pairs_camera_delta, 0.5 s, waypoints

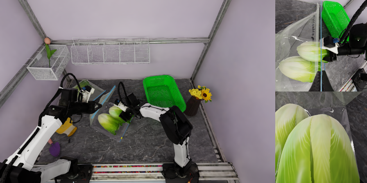R -106 156 926, -59 30 75, 42 -67 61, 69. L -222 85 766, 61 1 79, 79 -5 -61, 3. Camera 894, -1 -63 -77

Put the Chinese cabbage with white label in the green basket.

R: position x=+62 y=-32 z=-70 rotation rx=+3.0 ry=-2.1 rz=+0.8 grip=-40 | L: position x=+1 y=+1 z=+0 rotation rx=-0.5 ry=-0.2 rz=-0.1 grip=-3
